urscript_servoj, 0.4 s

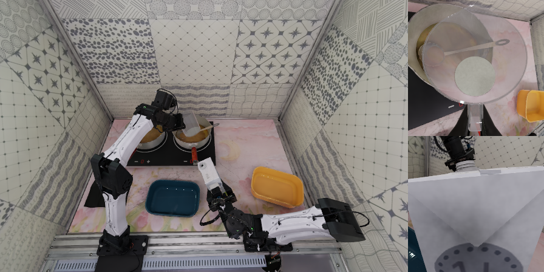R joints 86 57 16 39 67 -15, 172 -79 224, 95 32 -2, 31 -91 27, 50. L joints -23 118 123 -60 15 -24, 457 63 247, 40 -47 -78, -17 -88 45, 13. Camera -127 -21 890, 63 -2 -78, -2 -100 1
servoj([1.5091, 0.9885, 0.2812, 0.6890, 1.1762, -0.2596]) # right
rq_move(119) # right
servoj([-0.4011, 2.0511, 2.1448, -1.0470, 0.2692, -0.4228]) # left
rq_move(221) # left

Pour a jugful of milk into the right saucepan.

rq_move(238) # right
servoj([-0.5809, 1.5354, 1.6041, -1.0666, -0.0971, -0.3048]) # left
rq_move(255) # left
